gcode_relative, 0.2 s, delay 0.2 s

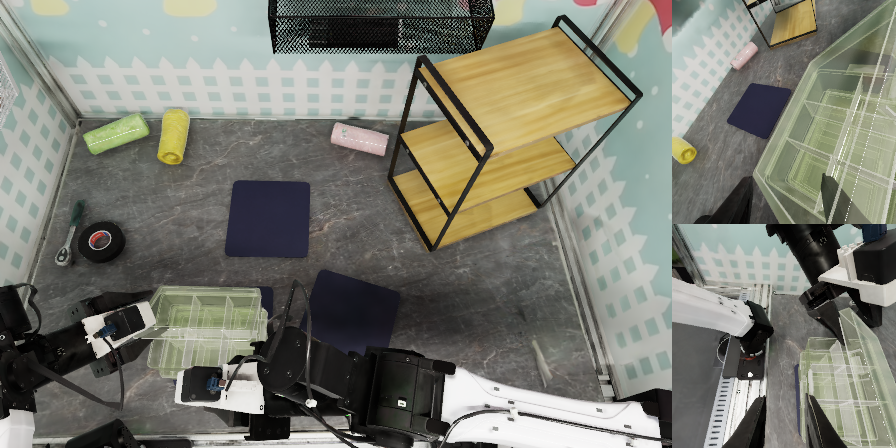R 72 116 283, 4 84 -54, 100 0 7, 28. L 192 237 219, 56 -65 -51, -83 -41 -39, 50. Camera -5 -3 863, 47 -5 -88, -2 -100 4

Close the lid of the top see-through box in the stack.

T1 G91 G1 X0.0 Y0.0 Z0.0 A0.0 B0.0 C0.0 S28.4
T2 G91 G1 X-0.1 Y7.3 Z-0.1 A0.1 B0.0 C0.1 S50.3
